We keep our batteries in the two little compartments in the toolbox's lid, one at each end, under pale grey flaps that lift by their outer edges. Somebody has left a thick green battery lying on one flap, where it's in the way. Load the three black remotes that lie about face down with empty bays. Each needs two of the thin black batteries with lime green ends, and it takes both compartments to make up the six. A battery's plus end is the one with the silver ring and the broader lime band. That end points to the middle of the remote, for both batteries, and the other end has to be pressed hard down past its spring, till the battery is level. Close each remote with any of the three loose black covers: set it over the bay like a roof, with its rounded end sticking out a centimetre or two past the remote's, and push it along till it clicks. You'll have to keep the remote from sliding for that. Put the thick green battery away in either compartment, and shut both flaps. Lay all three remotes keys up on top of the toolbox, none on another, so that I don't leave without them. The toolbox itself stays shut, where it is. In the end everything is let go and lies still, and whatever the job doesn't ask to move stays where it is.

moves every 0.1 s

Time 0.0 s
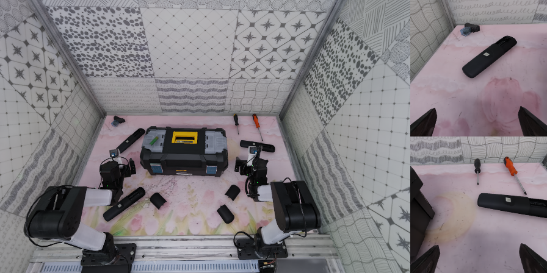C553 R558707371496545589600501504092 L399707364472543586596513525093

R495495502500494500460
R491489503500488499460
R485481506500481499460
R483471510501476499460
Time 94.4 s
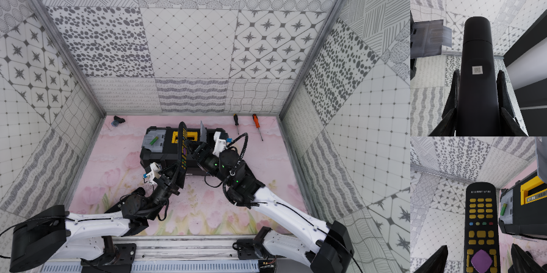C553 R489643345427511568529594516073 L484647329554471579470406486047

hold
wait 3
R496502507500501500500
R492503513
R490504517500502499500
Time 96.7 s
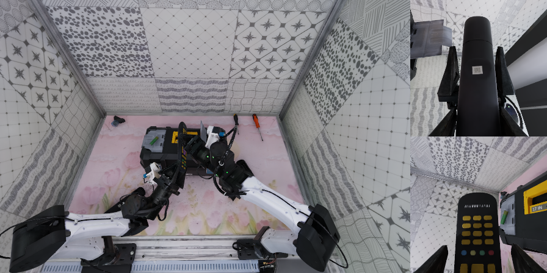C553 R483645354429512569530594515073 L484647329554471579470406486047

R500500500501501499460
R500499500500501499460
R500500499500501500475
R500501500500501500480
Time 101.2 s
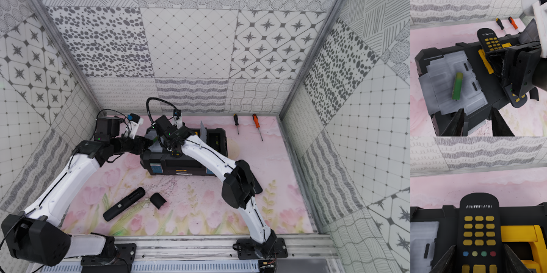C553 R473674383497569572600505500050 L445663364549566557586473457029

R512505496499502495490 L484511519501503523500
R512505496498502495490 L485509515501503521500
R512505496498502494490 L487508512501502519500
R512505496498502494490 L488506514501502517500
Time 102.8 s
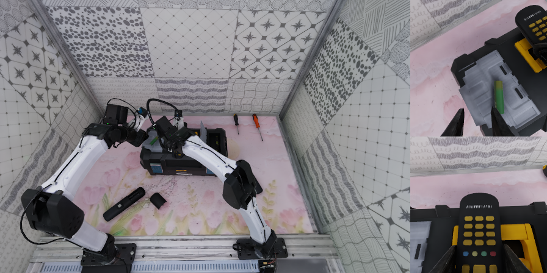C553 R476674383501568573600501498050 L437667375525578557586509450029

R499503499
R499503498
R499503498
R499503499
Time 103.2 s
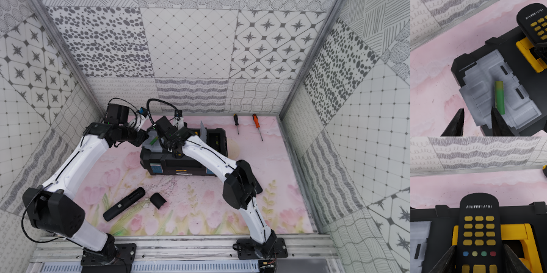C553 R476674383501568573600501498050 L437668375524579556586509450029

R499503499
R499503499
R499503499
R499502500
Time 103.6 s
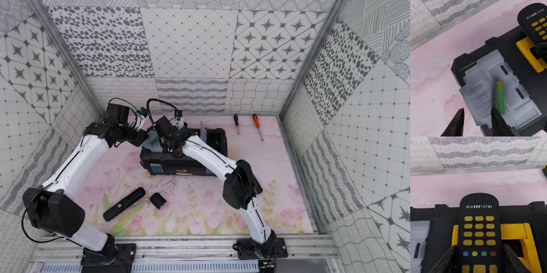C553 R476674382501569573600500499050 L437668375524579556586509450029

R499503500499500500514
R499502500499500500511
R499502500500500500509
R495493508505501504500
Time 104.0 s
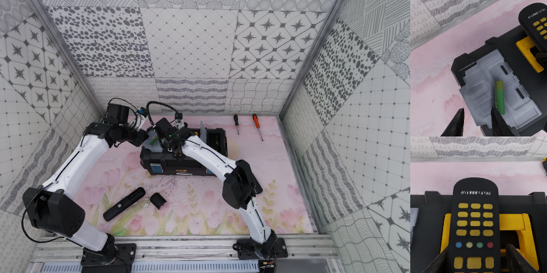C553 R478678379503574567600496500060 L437668375524579556586509450029

R493489510507501505500
R494490510507501505500
R493475508506501504500
R494461506505501504500
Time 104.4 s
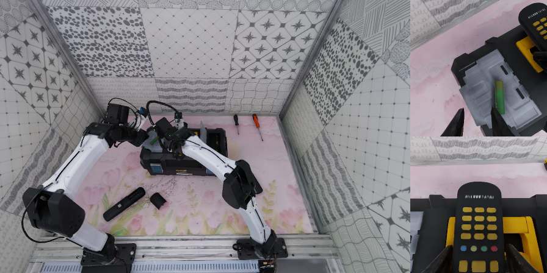C553 R476676381501572569600499500060 L437668375524579556586509450029

R499448493501503503500
R508448478497505501500
R516463463493505498500
R520479453491504495500
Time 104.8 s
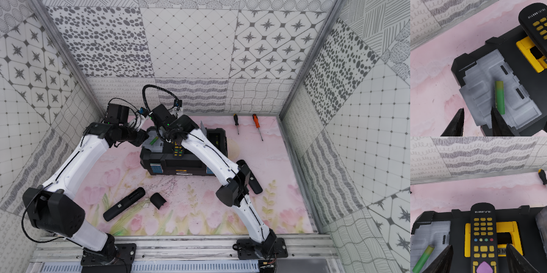C553 R476658378498571570600505497060 L437668375524579556586509450029

R522490450490504493500
R519487463494504496500
R521475464498504500500
R524466462501504503500
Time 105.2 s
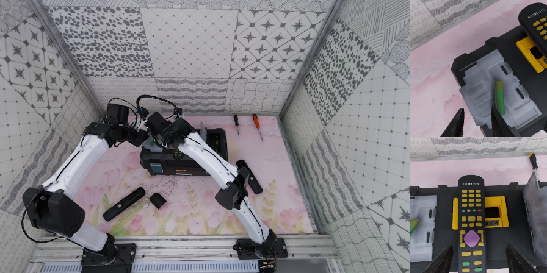C553 R480661366506578562600496496060 L437668375524579556586509450029

R527462456502504503500
R519466466503503504500
R524473473502504503460
R532482477500505501460
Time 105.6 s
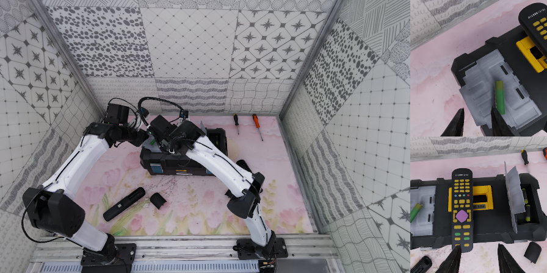C553 R486654356505579561600498494031 L437668375524579556586509450029

R541484474498506500474
R532481480500504502493
R536480488500504504500
R541486493498503503500
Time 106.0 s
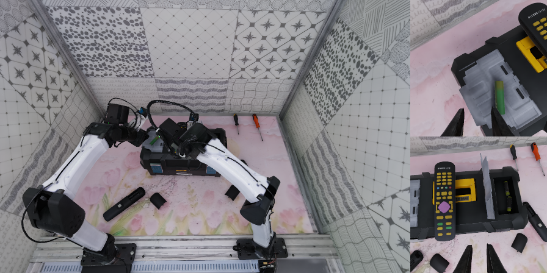C553 R496651351508580559600497491015 L437668375524579556586509450029

R548491497496504503500
R534490497498502503500
R528494503496501504500
R527500509494500504500
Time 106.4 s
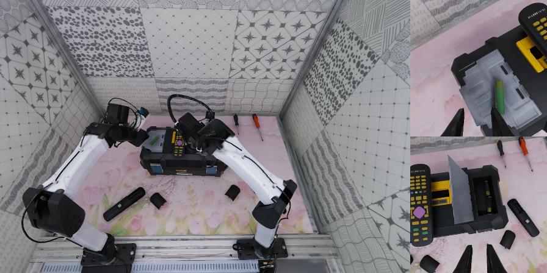C553 R508651352510583554599497486015 L437668375524579556586509450029

R533506515491501504500
R526502510494500503500
R514504513493499504500
R505511517491498505500
